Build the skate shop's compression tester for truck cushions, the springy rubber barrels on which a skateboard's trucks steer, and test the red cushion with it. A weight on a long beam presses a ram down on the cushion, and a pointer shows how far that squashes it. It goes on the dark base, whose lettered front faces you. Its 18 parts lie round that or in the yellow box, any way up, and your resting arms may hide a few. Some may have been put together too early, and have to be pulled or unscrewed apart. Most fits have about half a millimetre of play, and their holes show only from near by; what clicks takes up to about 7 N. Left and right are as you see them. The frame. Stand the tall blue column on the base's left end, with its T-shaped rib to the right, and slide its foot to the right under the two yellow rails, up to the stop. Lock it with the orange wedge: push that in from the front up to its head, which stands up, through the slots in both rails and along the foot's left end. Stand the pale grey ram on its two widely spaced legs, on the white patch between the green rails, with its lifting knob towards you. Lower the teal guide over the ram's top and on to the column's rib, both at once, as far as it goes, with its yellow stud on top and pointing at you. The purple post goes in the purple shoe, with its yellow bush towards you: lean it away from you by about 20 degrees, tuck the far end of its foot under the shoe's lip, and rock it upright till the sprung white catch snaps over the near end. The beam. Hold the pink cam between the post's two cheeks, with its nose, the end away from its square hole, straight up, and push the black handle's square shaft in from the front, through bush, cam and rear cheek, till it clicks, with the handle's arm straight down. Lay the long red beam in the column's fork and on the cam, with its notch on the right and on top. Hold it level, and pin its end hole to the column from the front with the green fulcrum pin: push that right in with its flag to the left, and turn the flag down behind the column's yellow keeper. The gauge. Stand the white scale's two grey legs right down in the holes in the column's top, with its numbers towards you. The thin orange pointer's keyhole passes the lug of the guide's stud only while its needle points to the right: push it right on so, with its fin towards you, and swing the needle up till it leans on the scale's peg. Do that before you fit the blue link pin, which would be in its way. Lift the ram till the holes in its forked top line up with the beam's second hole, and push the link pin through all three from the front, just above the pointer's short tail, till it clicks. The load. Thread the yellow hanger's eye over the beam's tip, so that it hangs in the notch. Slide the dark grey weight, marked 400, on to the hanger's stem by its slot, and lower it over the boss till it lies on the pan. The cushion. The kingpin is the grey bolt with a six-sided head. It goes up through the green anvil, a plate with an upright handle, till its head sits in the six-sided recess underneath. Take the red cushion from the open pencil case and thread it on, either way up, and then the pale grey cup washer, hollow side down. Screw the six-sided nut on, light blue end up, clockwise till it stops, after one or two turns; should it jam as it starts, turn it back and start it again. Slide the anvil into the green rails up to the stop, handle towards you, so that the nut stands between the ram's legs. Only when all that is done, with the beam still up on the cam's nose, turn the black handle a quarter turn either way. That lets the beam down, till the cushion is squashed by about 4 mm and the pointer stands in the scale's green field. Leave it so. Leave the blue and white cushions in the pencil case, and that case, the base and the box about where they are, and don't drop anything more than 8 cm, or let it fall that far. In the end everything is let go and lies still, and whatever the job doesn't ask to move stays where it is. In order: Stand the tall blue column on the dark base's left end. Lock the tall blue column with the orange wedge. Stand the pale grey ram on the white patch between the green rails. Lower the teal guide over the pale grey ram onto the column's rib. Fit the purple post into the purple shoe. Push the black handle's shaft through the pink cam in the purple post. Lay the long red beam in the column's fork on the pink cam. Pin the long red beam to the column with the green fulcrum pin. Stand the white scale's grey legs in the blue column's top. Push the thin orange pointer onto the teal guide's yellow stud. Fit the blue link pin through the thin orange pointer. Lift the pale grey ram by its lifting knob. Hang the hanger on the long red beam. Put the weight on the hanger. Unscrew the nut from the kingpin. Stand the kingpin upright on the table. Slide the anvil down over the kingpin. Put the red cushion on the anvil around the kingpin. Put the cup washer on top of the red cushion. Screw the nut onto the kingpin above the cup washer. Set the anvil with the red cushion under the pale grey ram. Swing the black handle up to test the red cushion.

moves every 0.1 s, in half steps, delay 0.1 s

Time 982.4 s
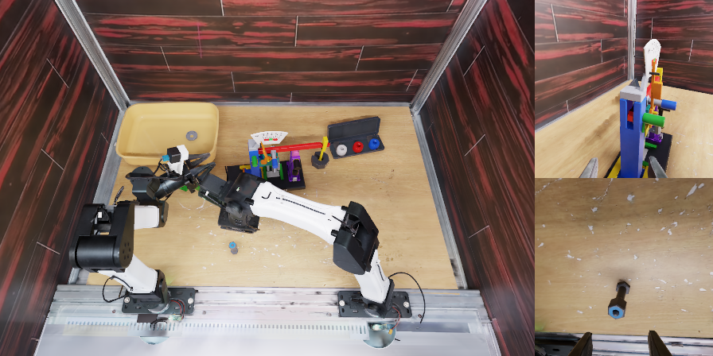C562 R475717326487599508598514484039 L458696371586493550550499414035

R490532468488508481500
R491534470490506480500
R497532473491504481500
R500528476492504483500
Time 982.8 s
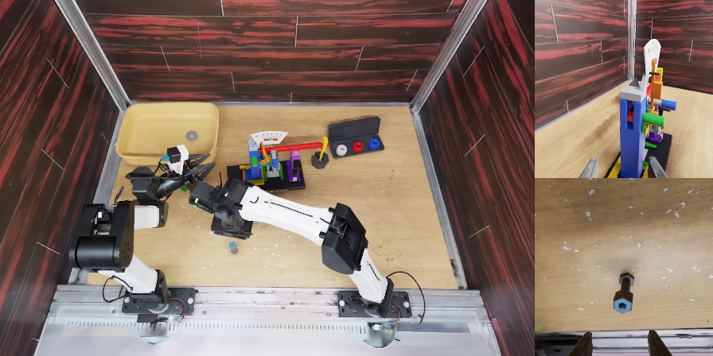C562 R471719323491599505598510481039 L458696371586493550550499414035

R502526479492504483500
R502526482492504483500
R502528482492502483500
R504528480492502483500
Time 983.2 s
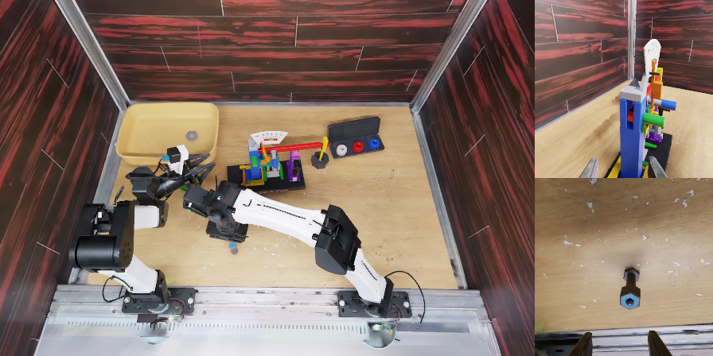C562 R469721321493600504597508479039 L458696371586493550550499414035

R508526482494502484500
R512522486492502486500
R515520489495502486500
R516520491495502486500
